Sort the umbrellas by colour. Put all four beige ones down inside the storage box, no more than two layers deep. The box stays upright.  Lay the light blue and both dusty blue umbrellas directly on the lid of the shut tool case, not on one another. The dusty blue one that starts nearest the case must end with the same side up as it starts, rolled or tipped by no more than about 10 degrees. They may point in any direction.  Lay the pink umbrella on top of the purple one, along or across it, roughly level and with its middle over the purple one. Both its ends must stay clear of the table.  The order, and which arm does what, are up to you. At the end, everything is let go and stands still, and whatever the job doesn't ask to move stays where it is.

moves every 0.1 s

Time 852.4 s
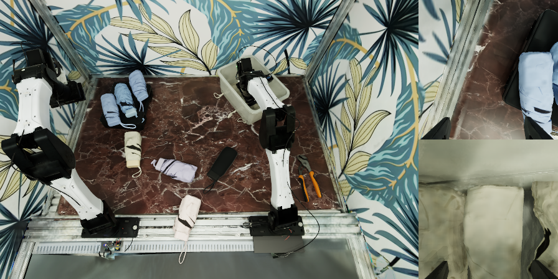C562 R552706419523585548553530421078 L370672380482591538593504536071

R506388486517502502500
R500405480513501501500
R493424476509499500500
R472444468505490497500
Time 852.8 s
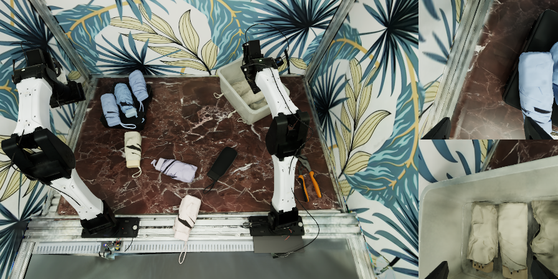C562 R552679416523577560552543426078 L370672380482591538593504536071

R455452461503482494500
R441460451502478493505
R435466448503477492505
R436476447503479493505
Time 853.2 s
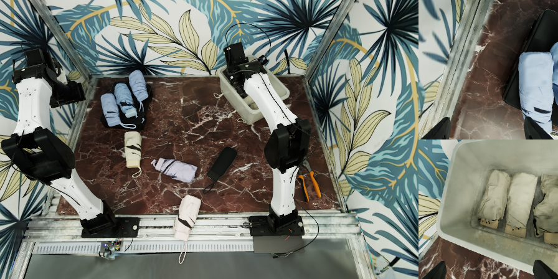C562 R531671402513575565569540440083 L370672380482591538593504536071

R438482449503482494500
R439485451504483494500
R440486451504482494500
R441486450504481494500
